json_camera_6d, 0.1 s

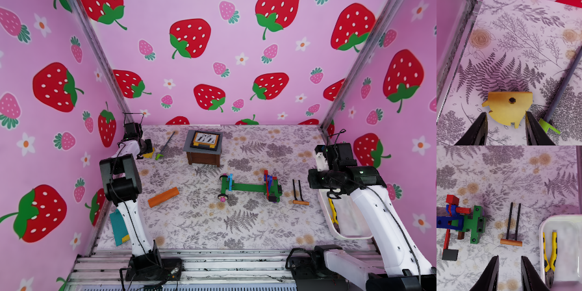R 360 126 757, 1 17 99, 100 -1 -1, 27. L -386 16 1057, -13 9 99, 97 -19 15, 42. Camera 885, -1 -64 -77
{"right": {"position": [0.360, 0.126, 0.757], "rotation": [-0.006, -0.986, 0.169, 1.000, -0.007, -0.009], "gripper": 0.027}, "left": {"position": [-0.386, 0.016, 1.057], "rotation": [-0.202, -0.978, 0.061, 0.971, -0.191, 0.146], "gripper": 0.042}}

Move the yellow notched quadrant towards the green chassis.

{"right": {"position": [0.360, 0.126, 0.758], "rotation": [-0.006, -0.985, 0.171, 1.000, -0.007, -0.009], "gripper": 0.028}, "left": {"position": [-0.386, 0.018, 1.060], "rotation": [-0.205, -0.977, 0.063, 0.971, -0.195, 0.141], "gripper": 0.082}}
